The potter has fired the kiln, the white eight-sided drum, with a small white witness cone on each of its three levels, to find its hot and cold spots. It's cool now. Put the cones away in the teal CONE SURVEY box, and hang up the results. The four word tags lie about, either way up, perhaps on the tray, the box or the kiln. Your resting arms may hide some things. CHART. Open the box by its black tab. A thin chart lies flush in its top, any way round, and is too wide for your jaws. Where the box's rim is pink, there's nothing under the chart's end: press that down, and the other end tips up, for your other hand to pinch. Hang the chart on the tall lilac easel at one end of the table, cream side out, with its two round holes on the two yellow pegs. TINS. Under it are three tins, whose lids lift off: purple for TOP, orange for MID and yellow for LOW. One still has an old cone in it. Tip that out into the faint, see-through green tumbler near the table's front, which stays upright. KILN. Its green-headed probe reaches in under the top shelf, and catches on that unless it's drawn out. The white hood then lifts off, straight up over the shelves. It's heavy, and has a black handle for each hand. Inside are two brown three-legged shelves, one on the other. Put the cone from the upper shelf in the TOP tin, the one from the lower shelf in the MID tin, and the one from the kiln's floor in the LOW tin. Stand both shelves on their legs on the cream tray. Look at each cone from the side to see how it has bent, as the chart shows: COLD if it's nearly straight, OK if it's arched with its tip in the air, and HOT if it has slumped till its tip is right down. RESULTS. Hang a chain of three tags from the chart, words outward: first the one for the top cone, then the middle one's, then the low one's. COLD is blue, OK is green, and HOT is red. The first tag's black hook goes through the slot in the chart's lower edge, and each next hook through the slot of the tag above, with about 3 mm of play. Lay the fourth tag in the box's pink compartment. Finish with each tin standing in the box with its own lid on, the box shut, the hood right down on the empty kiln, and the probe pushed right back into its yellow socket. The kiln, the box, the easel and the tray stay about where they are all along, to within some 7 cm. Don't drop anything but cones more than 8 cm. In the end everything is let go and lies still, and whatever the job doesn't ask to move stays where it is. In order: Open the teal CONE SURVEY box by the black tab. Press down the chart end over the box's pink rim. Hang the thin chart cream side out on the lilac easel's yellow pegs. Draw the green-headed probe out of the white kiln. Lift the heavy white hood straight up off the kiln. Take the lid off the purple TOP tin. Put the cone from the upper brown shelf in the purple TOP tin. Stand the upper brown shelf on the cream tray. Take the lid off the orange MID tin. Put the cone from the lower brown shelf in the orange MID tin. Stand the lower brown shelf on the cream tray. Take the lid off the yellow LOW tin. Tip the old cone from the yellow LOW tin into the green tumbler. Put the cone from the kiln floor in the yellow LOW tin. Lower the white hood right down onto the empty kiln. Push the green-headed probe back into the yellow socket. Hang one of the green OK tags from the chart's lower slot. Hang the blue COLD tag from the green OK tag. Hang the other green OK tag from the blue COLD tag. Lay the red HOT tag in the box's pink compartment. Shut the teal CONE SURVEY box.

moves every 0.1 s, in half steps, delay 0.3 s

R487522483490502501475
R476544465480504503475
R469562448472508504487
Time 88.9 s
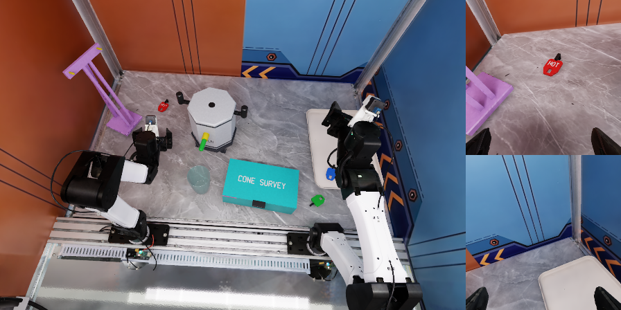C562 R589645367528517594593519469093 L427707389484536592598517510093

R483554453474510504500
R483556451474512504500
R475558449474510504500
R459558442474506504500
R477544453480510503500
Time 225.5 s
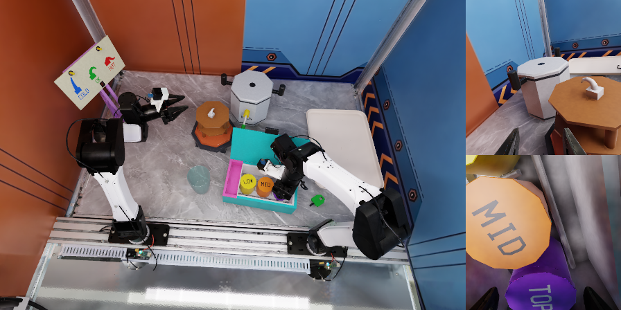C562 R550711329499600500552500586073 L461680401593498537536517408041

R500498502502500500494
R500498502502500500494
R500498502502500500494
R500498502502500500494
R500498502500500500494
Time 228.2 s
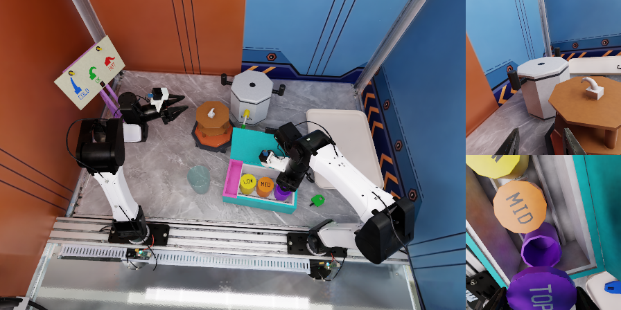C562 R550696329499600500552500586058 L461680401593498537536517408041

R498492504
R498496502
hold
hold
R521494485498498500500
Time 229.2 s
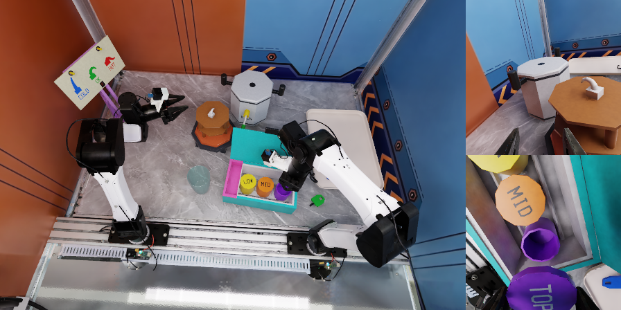C562 R553691328498600503552498586058 L461680401593498537536517408041

R530510472494496498500
R527508476494498498500
R523510479494498498500
R521512479494498498500
R521512479494498498500
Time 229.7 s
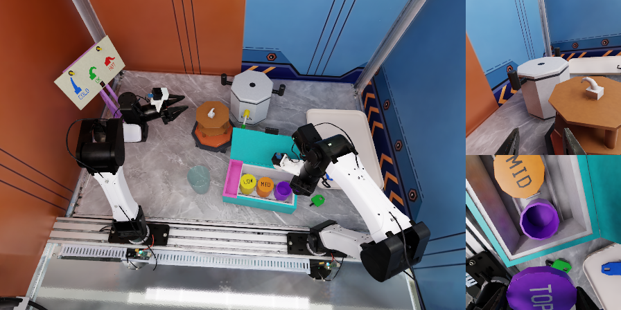C562 R559690324498600503551498586058 L461680401593498537536517408041

R521510479
R515510483494498498500
R509514485494498498500
R505516488494498498500
R505516488494498498500
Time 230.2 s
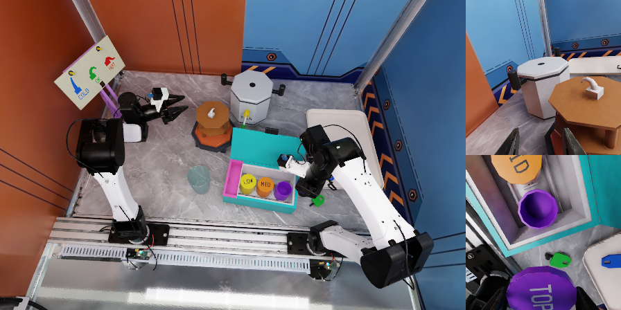C562 R562689323498600504552498585058 L461680401593498537536517408041

R505514490494498498500
R503514490494498498500
R504512492
R502508496
hold
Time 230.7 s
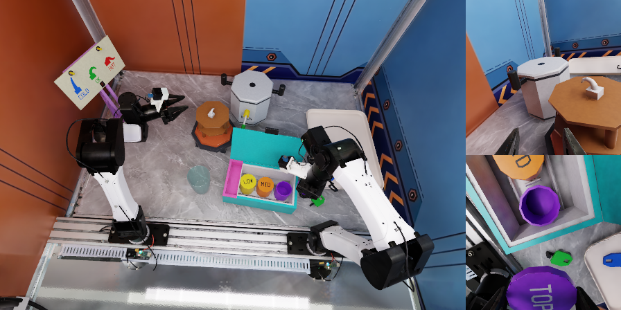C562 R563690321499600502551499586058 L461680401593498537536517408041

hold
hold
L504506506488488503500
L509512512476476505500
L517510513469466512500
L523496511467462516500
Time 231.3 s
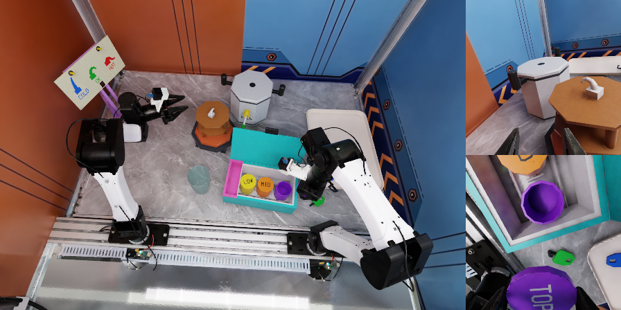C562 R563691321499600501551500586058 L460681401593499537537516408041

L526484502469460522500
L526486494465458524500
L523492483462458528500
L519496475460458530500
L512496469462456532500
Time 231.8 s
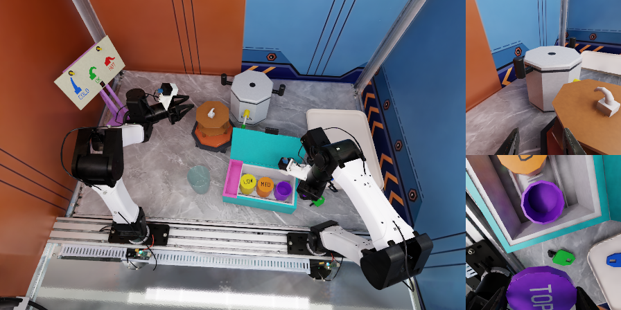C562 R563691321499600501551500586058 L467680402583515553554501416041

L506490468464456534500
L502482464466456532500
L498476460468454532500
L500480458472458528500
L500484462477462525500
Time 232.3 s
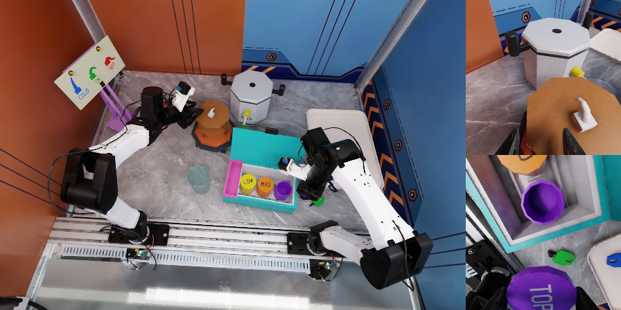C562 R563691321499600501551500586058 L474680394565545561570494429041

L496484470481466521500
L495480478487472517500
L491472488494478508500
L496470496498482506500
L500468500500484504500
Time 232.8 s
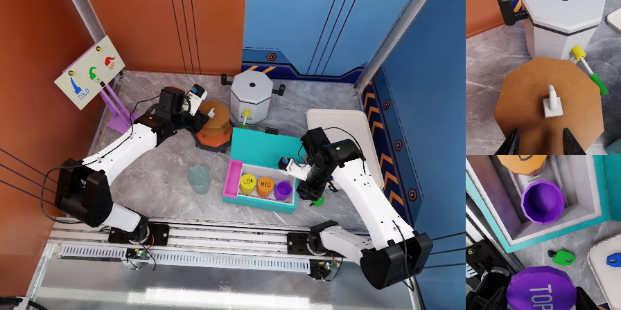C562 R563691321499600501551500586058 L478681385545566561582497443041

L510462503500486504500
L514464505500488504500
L514474505498488504500
L510482503496490504500
L504484506498490502500
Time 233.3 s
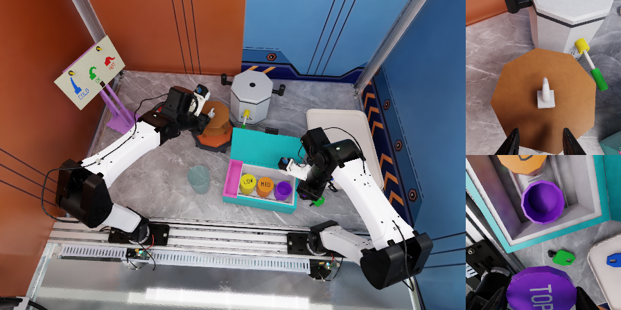C562 R563691321499600501551500586058 L480679383538570560586499448041

L498482508502492500500
L498480508504494500500
L500478508506496498500
L502476508506496498500
L502478508506498498500
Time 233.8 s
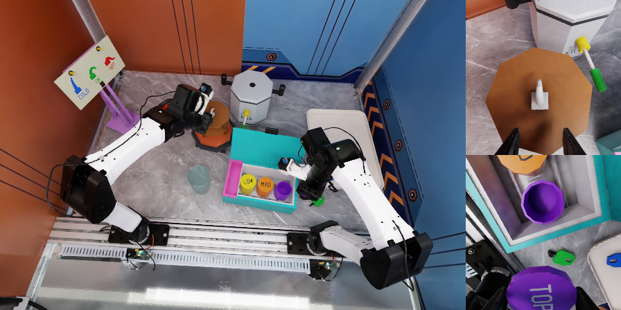C562 R563691321499600501551500586058 L480680383533574559587500451041

L502482506
L502490504
L500496502
hold
hold
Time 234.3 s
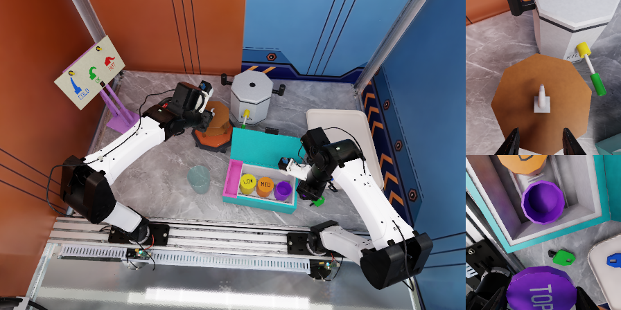C562 R563691321499600501551500586058 L481677384533572561588500452041

L509502514502502498500
L515504523
L518504525
L518510525
L515510521
L513510521506502496500
L513508521506502496500
L511506517506502496500
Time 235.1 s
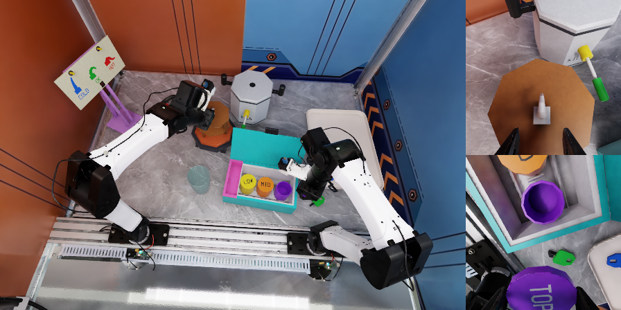C562 R563691321499600501551500586058 L482679387532573560588500452041

L511512513
L509518514500502500500
L509522512
L507520510
L504510508
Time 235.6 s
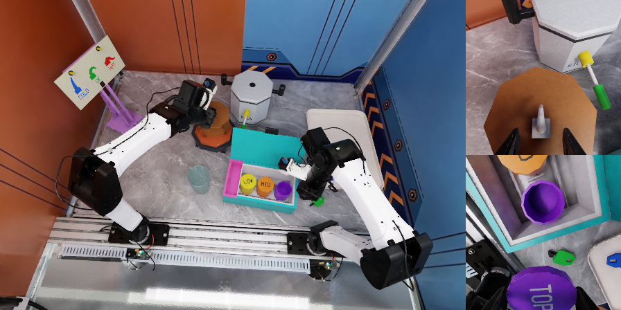C562 R563691321499600501551500586058 L484680389533572561588500452041

L504502508
L504502506
L504502506502502498495
L502502506502502498495
L502504504500502498494
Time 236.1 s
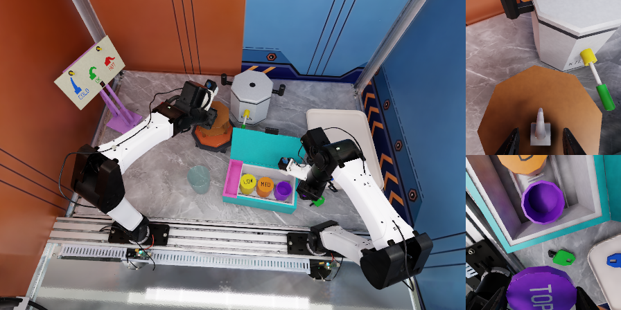C562 R563691321499600501551500586058 L484682390533572561588500452041

L504506502500502500494
L502506500500502500494
L500504498500502500494
L500504498498502500494
L500506496498502502494
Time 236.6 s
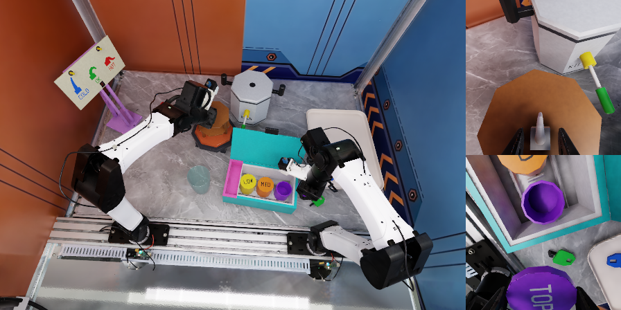C562 R563691321499600501551500586058 L485682391533571562588500452030

L498506496498500502494
L498504496498500502494
L498504496498500502494
L498504496498500502494
L498504496498500502494
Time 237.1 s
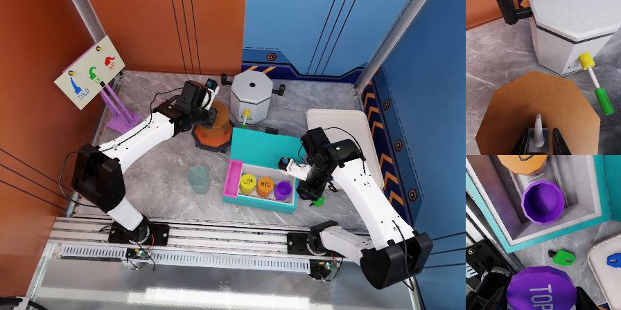C562 R563691321499600501551500586058 L485682391534571562587500452020

L498504496498500502495
L496504498498500502495
L496504498498500500507
L498504496
L498504498
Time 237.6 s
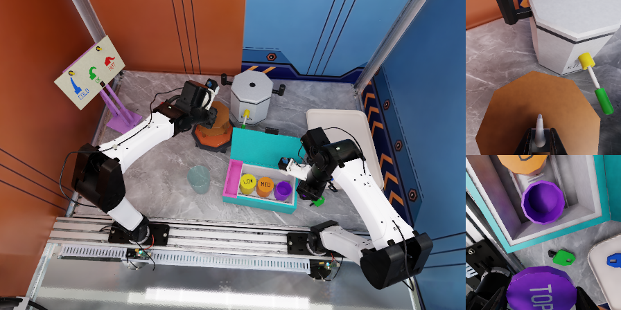C562 R563691321499600501551500586058 L485682391534571562587500451017

L498504498
L498504498
L498504498
L498504498
L498504498
L498504498
L498504498
L498504496
L498504498
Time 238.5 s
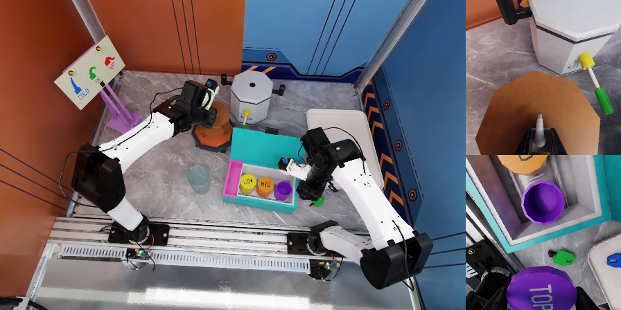C562 R564691321499600501551500586058 L485682391534571561587500451017

L498504498
R529500508500504498500 L496492492496500504500
R559502517500506494500 L493480486492500506500
R579504521500506492500 L489468481488500509500
R586504523499506490500 L504454466488504509500
R586504527501508490500 L521438457492510506500
R588502529503510490500 L537426452496514504500
R586500537503512490500 L551424443498518504500
R587498543503514488500 L557428441498518504500
